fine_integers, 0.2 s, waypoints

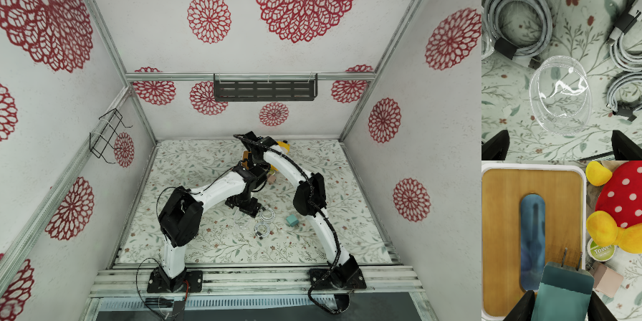R 481 -36 107, 41 -8 -91, -14 -99 3, 44. L 247 47 89, -1 1 -100, -46 -89 0, 89. Camera -134 62 879, 64 -1 -77, -2 -100 0
48140,-3640,10702,30095,-2023,6556,4404,24653,4738,8895,-30473,7383,208,8900

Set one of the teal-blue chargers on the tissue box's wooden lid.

49374,-2735,11010,30660,-143,7409,3258,25049,4070,6826,-30475,8099,-286,8844
